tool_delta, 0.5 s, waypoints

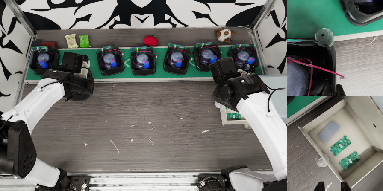R 287 696 297, 35 89 30, 80 -12 -59, 17. L -252 789 394, 7 93 36, 99 -2 -12, 3. Camera 881, -2 91 41, 100 2 0

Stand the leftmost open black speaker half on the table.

R515505498522503471501 L462532475506512493497
